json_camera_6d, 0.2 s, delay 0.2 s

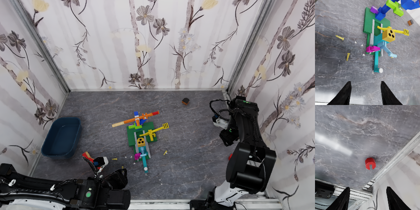R 351 170 826, 15 66 73, 82 -50 29, 54. L -161 296 743, 19 -12 98, 83 -52 -22, 43. Camera 903, 0 -64 -77
{"right": {"position": [0.351, 0.170, 0.826], "rotation": [-0.558, -0.556, 0.616, 0.816, -0.501, 0.288], "gripper": 0.054}, "left": {"position": [-0.161, 0.296, 0.743], "rotation": [-0.533, -0.846, 0.001, 0.825, -0.520, -0.222], "gripper": 0.043}}

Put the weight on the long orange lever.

{"right": {"position": [0.393, 0.221, 0.856], "rotation": [-0.630, -0.398, 0.667, 0.755, -0.516, 0.404], "gripper": 0.055}, "left": {"position": [-0.181, 0.298, 0.748], "rotation": [-0.306, -0.934, -0.185, 0.952, -0.299, -0.061], "gripper": 0.044}}
